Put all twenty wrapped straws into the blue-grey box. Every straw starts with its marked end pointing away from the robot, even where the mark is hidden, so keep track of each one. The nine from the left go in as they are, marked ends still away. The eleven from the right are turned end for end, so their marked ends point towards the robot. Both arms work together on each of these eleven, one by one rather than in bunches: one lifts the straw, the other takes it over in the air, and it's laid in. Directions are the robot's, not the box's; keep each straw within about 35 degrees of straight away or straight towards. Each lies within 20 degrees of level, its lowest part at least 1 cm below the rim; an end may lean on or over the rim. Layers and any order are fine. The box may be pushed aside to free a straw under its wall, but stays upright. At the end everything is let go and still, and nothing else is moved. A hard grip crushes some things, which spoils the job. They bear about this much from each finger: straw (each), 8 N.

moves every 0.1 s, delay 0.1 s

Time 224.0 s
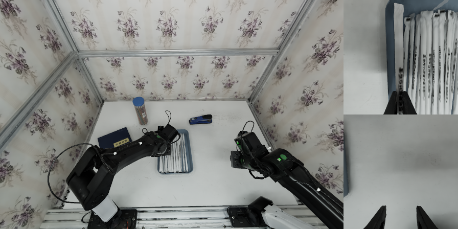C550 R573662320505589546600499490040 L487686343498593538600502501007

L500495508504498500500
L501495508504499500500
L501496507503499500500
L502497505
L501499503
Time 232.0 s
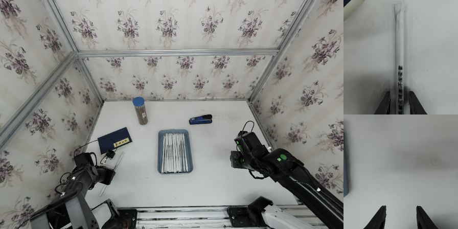C550 R573662320505589546600499490040 L421700319513591540596499470024

L500500500500500500492
hold
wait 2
L500490500
L500480500
L505462503500499500500
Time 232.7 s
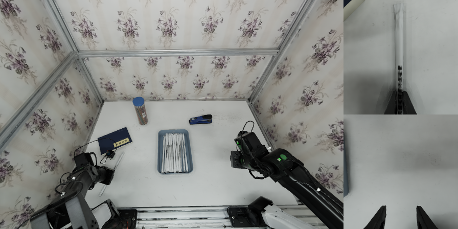C550 R573662320505589546600499490040 L422699319513591539595499470007

L509446507
L531446515500495500500
L553457518498490499500
L571477521496485497500
L571489526496477498500
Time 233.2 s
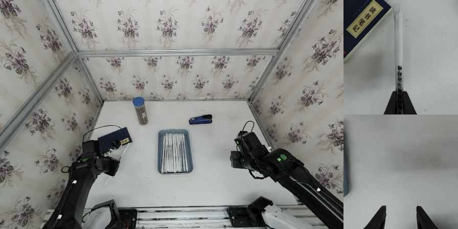C550 R573662320505589546600499490040 L431684324514590542594502465007

L568492534498471499500
L568490544503468500500
L569488551507467500500
L571487553509469500500
L561491547509472499500
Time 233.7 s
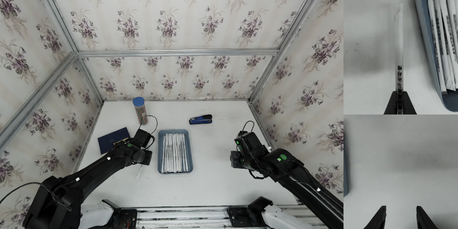C550 R573662320505589546600499490040 L465684332507594533597501477007

L551495539509476499500
L528497526507481500500
L512498518506486500500
L501495511506490501500
L499493509505493501500
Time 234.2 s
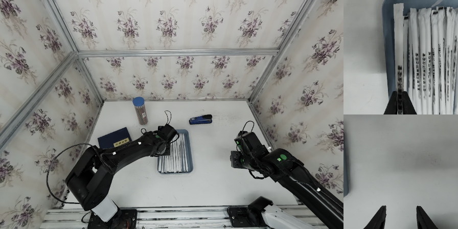C550 R573662320505589546600499490040 L486686343500593537600501498007

L499493508505495501500
L499493508505496501500
L500493508504497501500
L500494507504498501500
L500494507504498501500
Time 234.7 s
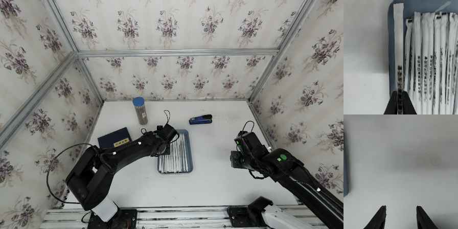C550 R573662320505589546600499490040 L486686344498592539600501502007

L501495505503499501500
L501496504
L501498502
hold
L501502498
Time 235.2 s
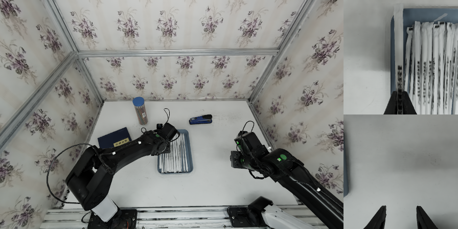C550 R573662320505589546600499490040 L486684346497591542600502504007

L501502498
hold
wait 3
L503504500
L507507500
L513514500
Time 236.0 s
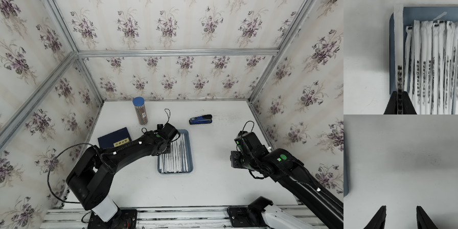C550 R573662320505589546600499490040 L486685345497591541600502503007

L517518501
L516521502
L513521504
L507515504
L502511503
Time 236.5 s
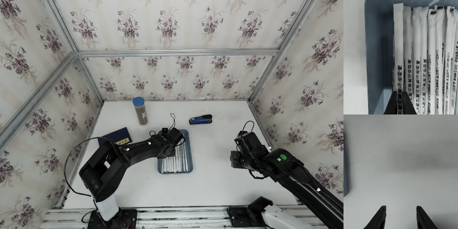C550 R573662320505589546600499490040 L492693345497591540600503502007

L499507500
L497505499
L496505497
L496505497
L495506496499500501510
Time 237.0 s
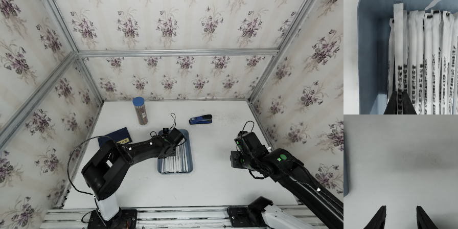C550 R573662320505589546600499490040 L493694346498591542600501503007

L495506496499500501510
L496505497499500501506
L498501499
hold
hold
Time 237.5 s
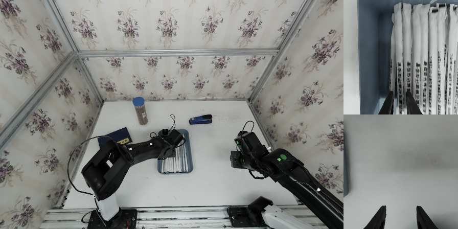C550 R573662320505589546600499490040 L492696345497591541600502503016

L499496500
L500493500
L496464490502500500500
L491435480504500500500
L485408465508500500500
L481394455512499499500
L478422454511499500524
L474457458507497503524
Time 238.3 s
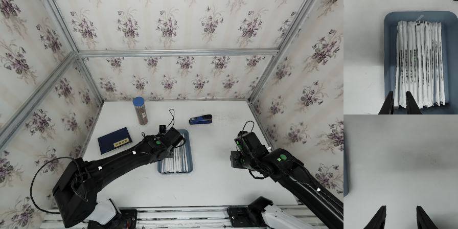C550 R573662320505589546600499490040 L491674337500587548600499501016

L477487473502496505512
L482501485499496506500
L489500494499497503500
L493497497
L495497497
